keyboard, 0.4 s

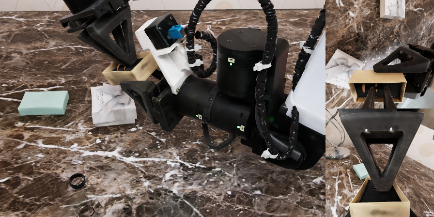R -39 288 412, -78 11 61, 58 -20 79, 46. L -57 256 422, 48 87 -11, 66 -44 -61, 13. Camera 397, 0 65 76, 100 1 0

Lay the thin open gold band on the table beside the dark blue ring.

R> x2 L> x1
